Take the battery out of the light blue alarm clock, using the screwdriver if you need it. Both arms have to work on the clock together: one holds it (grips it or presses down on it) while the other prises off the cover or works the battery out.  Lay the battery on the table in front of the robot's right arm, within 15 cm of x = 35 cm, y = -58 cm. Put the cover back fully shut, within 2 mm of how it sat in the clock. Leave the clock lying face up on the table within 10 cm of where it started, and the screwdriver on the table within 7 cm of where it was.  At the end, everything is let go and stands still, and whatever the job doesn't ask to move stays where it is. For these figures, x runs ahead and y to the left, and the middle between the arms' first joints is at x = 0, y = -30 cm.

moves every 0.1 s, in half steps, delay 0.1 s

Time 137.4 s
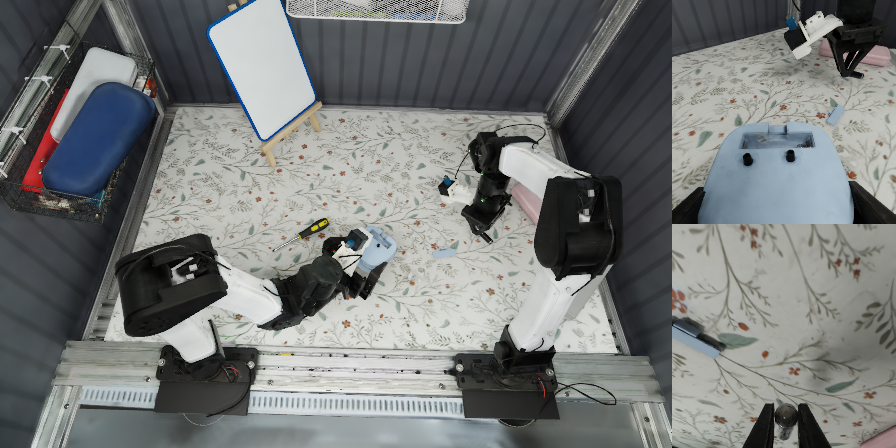C560 R584712369508599489566503575013 L519697349564531570573500432088

R513538493
R513530491
R513526489
R513524487
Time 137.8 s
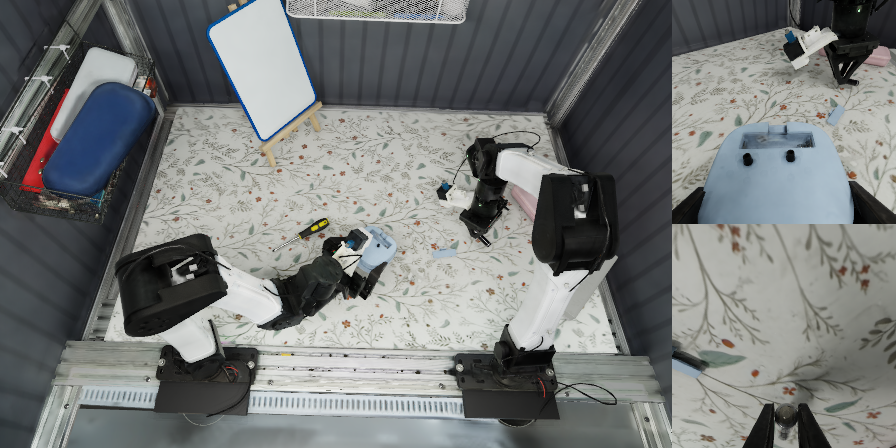C560 R585717370509599489566502575013 L519697349564531570573500432088

R513526485
R513526485
R513522485
R513516485
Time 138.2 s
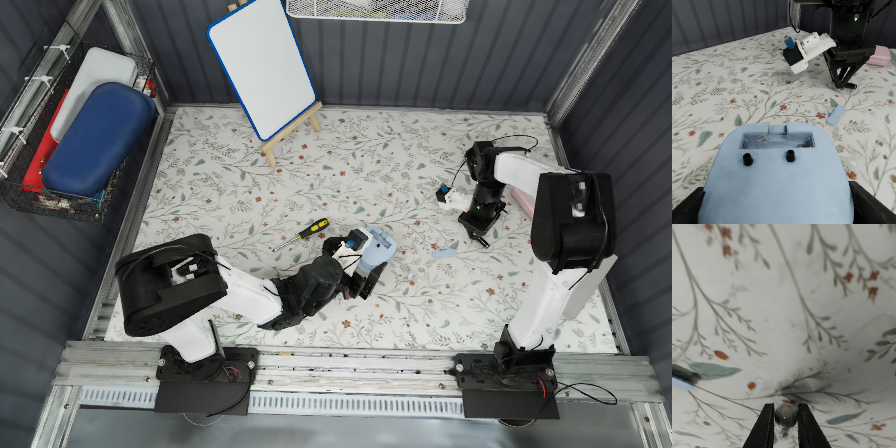C560 R585719370509599490565502576013 L519697349564531570573500432088

R513516485
R513516485
R513516485
R513516485496500498514
R513514487496500498511
R509508491496500498507
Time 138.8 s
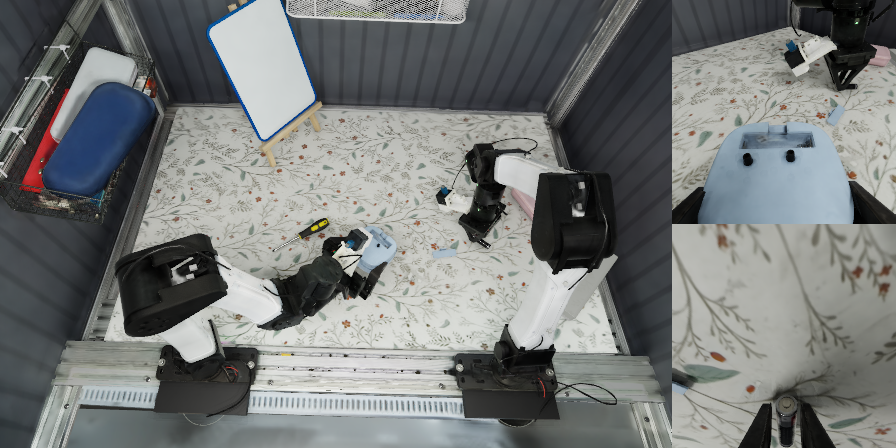C560 R586721369509599489565503576020 L519697349564531570573500432088

R502496500
R502496500
R502496500
R502496500500500498510
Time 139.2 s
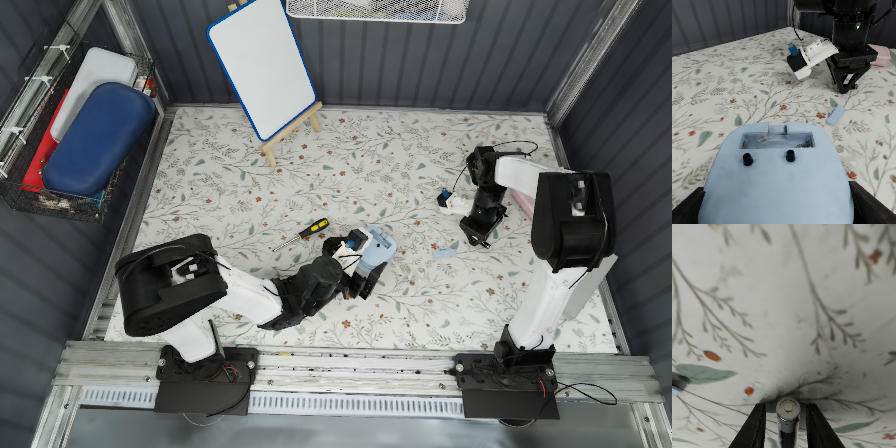C560 R586722368509599488565503576024 L519697349564531570573500432088

R502496500500500498510
R500496500500500500507
hold
R498496500
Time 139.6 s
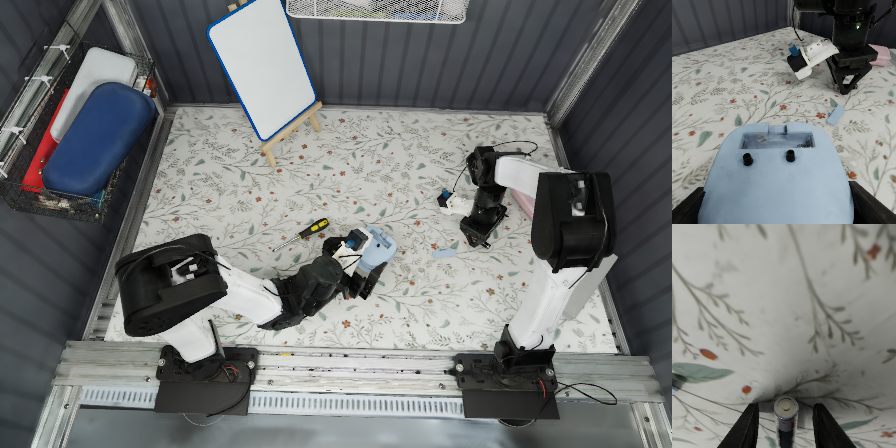C560 R587722368510599488565503576034 L519697349564531570573500432088

R498496500
hold
hold
hold
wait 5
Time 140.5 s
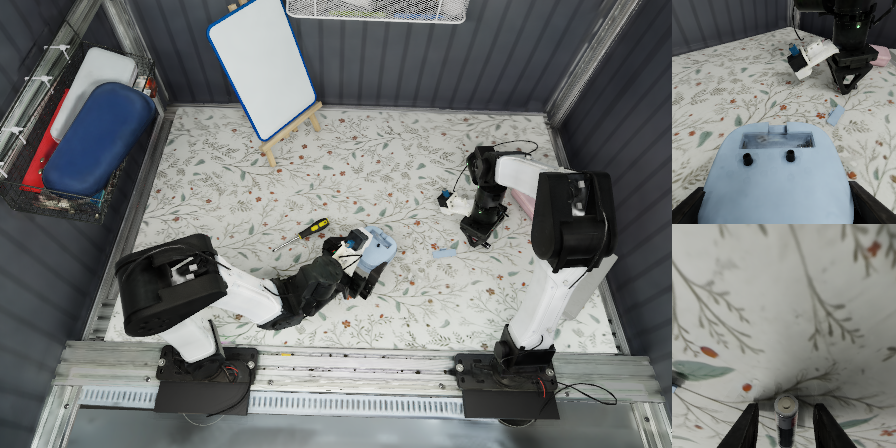C560 R587721368510599487565503576034 L519697349565531570573500432088

hold
R496478498502504500500
R492456499502506500500
R479448494506518501534
R465446491508530503534
R452454484510544505518
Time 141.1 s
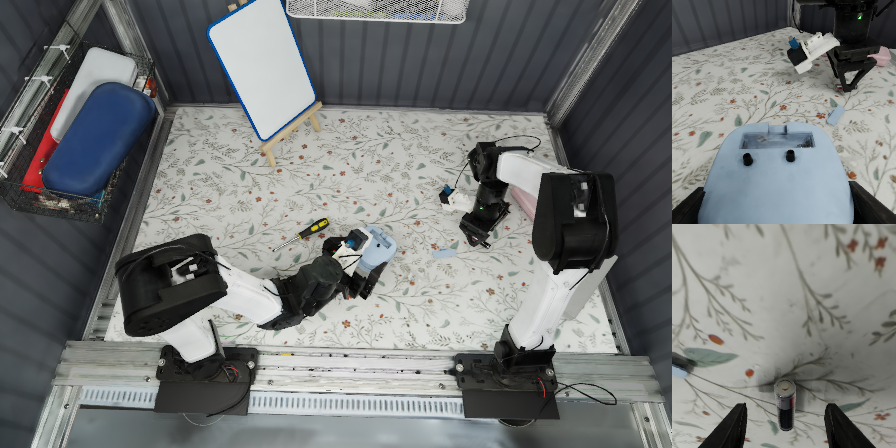C560 R586717368510599487568502573058 L519697349565531570573500432088

R438462481511552507500
R430472480513556509500
R430478478513560509500
R450488478509546507500
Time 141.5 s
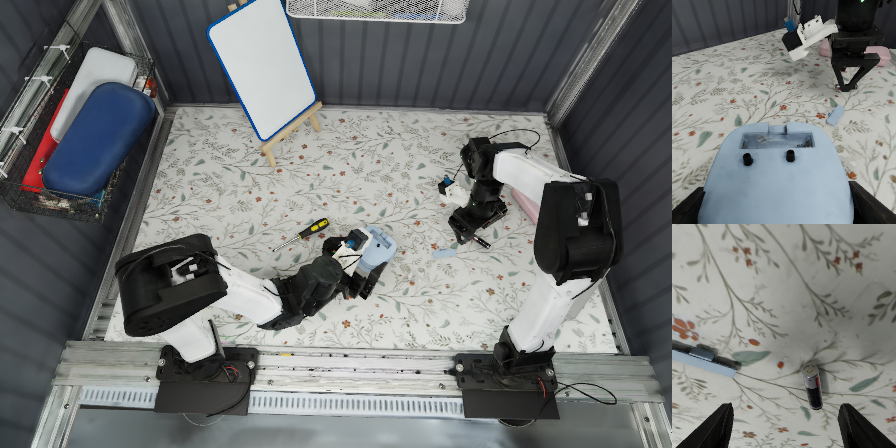C560 R579712367507599491582500557067 L519697349565531570573500432088

R454496482509544507500
R458500483509542507500
R455500486511540507500
R463498493511530507500
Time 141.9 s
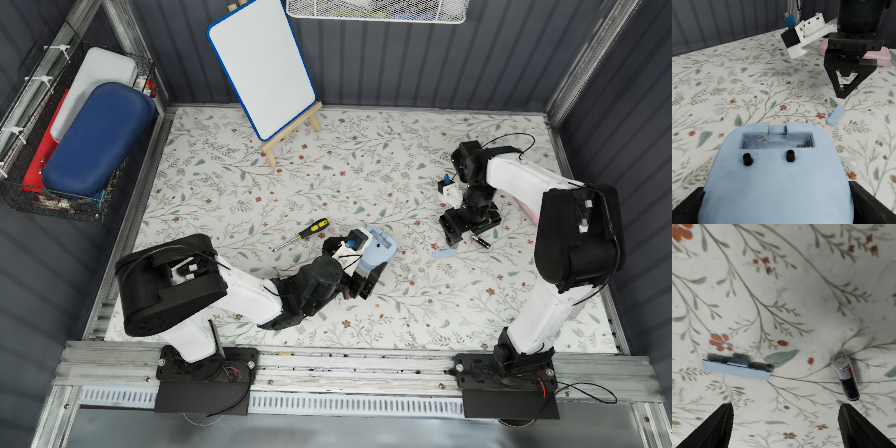C560 R574711364504600492592499540067 L519697349565531570573500432088

R468498499511528507500
R472500498511524507500
R468502497511522507500
R468502497511522507500
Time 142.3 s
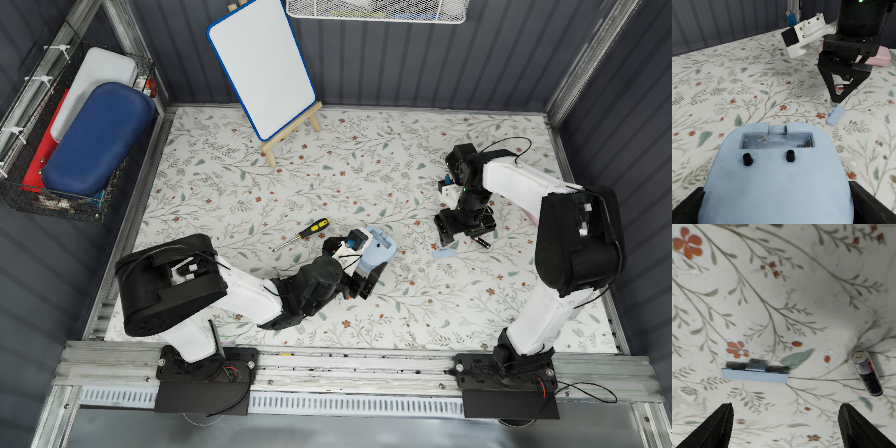C560 R570712363502600494596500528067 L519697349565531570573500432088

R468500499510522505500
R468502499510522505500
R474500500510516505500
R480498500508512505500
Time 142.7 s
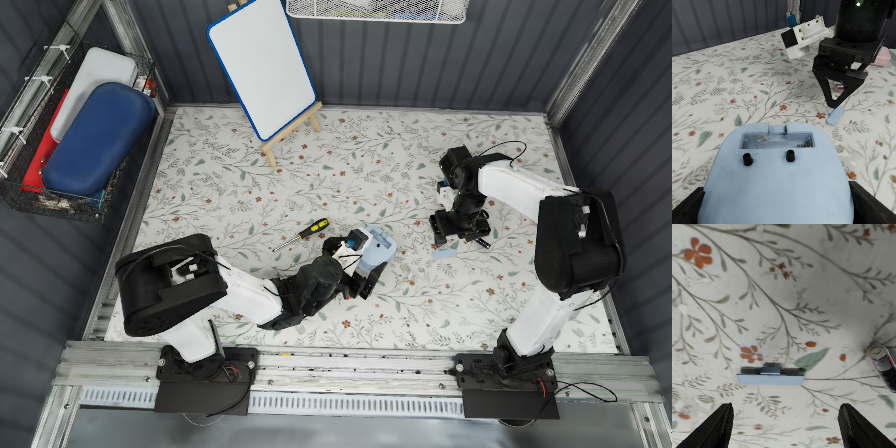C560 R567712362501600495598500520067 L519697349565531570573500432088

R486496501508508505500
R486496503508504505500
R486498501506504505500
R488498501506502503500
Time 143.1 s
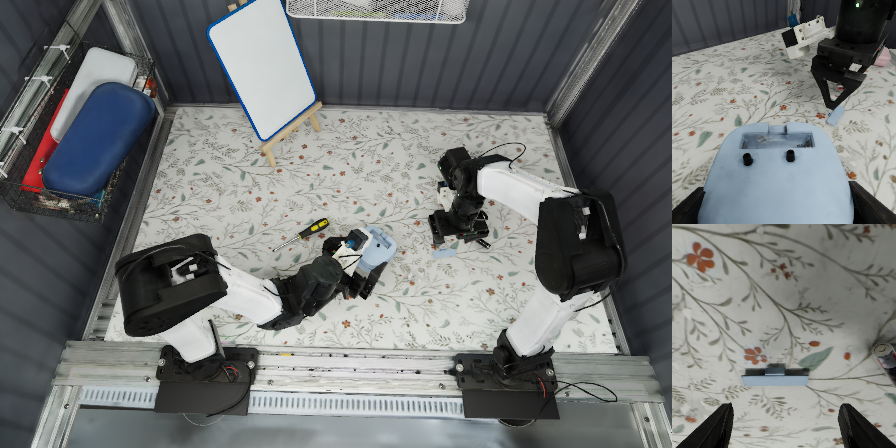C560 R567712362501600497599500517067 L519697349565531570573500432088

R488498501506502503500
R492498503
R496498502
hold
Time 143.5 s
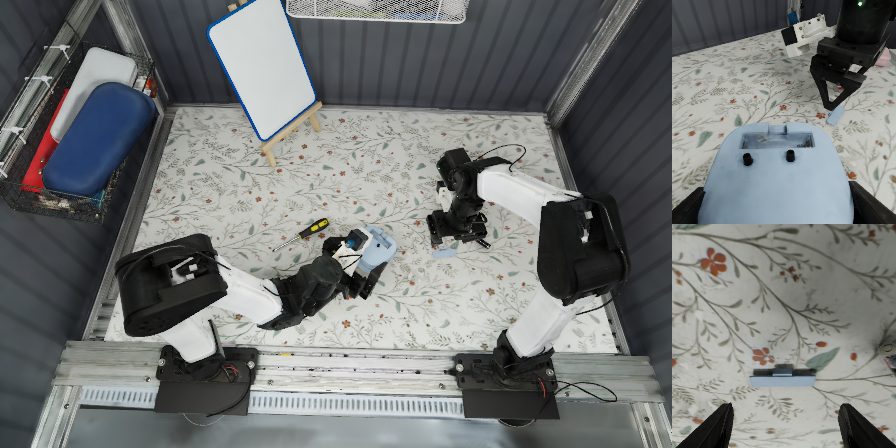C560 R565712362499600499599501516067 L519697349565531570573500432088

hold
hold
hold
R500512496
R499522492
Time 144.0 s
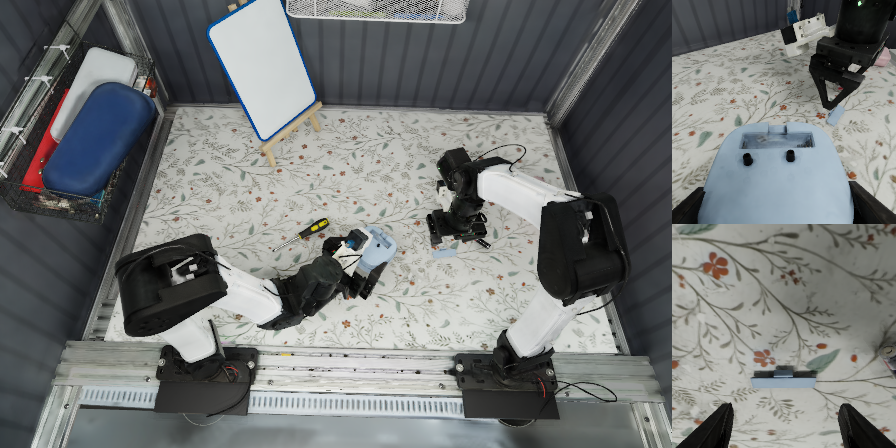C560 R565712362499600500599501516067 L519697349565531570573500432088

R499530490498498498500
R499532494
R498522500
R500524500
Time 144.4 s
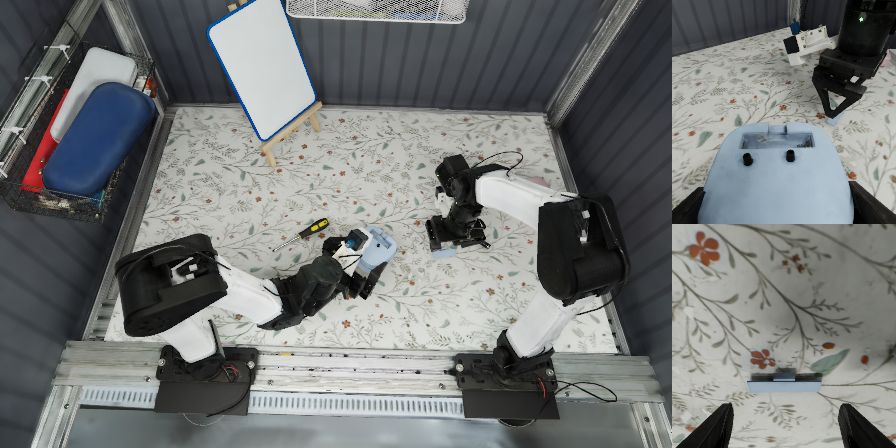C560 R565716360499600499599501516067 L519697349565531570573500432088

R500526498
R500528496
R500526496
R500524500
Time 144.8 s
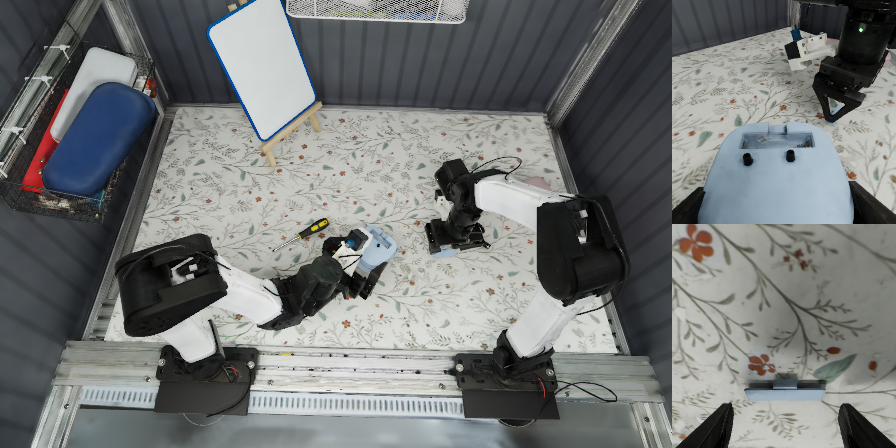C560 R565718360499600500599501516067 L519697349565531570573500432088

R500524500
R502528500
R502530498494500499500
R502528496494500499500
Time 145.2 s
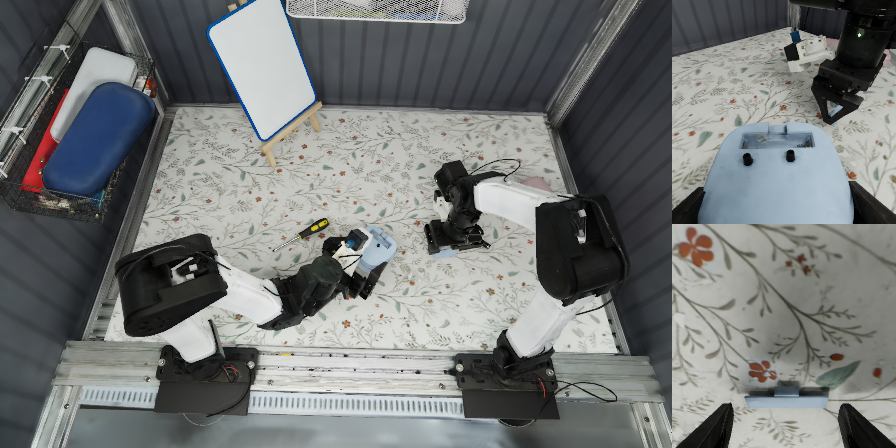C560 R565719360498600501599501516067 L519697349565531570573500432088

R502522496494500499500
R502518496494500499500
R502516496494500499500
R502516496494500499495
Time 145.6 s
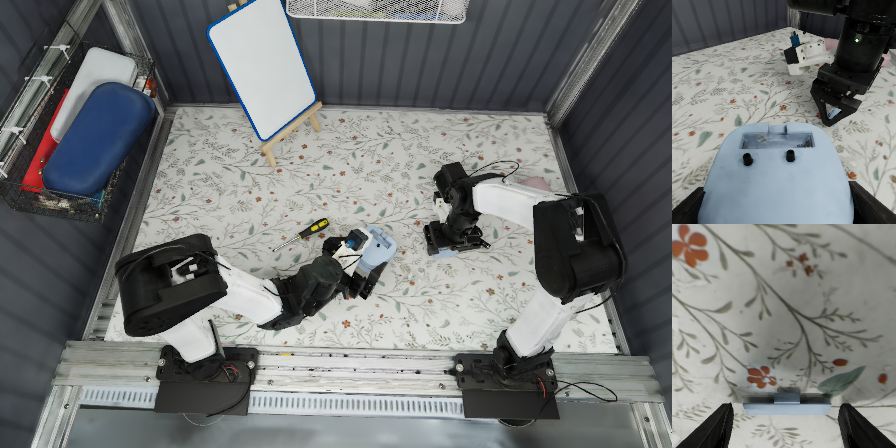C560 R565720360498600501599501516067 L519697349565531570573500432088

R502516496494500499495
R502514498496500498495
R502506500
hold
